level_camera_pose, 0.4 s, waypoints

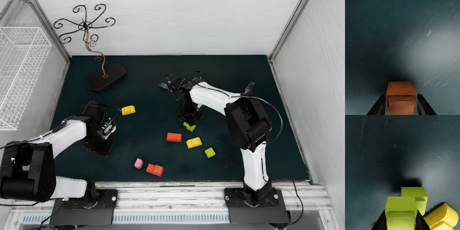R 61 815 429, 0 100 -1, 83 0 -55, 31. L -305 838 305, 0 100 -1, 93 -1 -37, 42. Camera 861, -1 87 50, 100 1 0
R515704357500600499583500445031 L424710326500600499593499463042

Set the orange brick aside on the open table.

R509691351501600499593499464000 L424703326500600498593499463044
